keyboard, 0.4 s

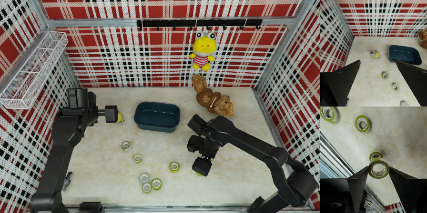R 187 758 336, 1 100 -3, 51 2 86, 45. L -254 591 471, -1 66 75, 100 0 2, 86. Camera 877, -1 77 64, 100 1 0

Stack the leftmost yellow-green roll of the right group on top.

R> a3 f20 x6
